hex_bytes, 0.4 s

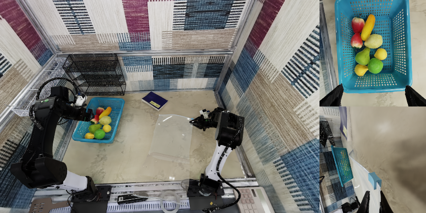R 207 842 514, -81 49 33, 45 87 -20, 13. L -431 632 436, 6 91 41, 99 0 -14, 92. Camera 883, -2 79 62, 100 2 0

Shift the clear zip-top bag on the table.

8097F280E800800800FF3800800800800800800000
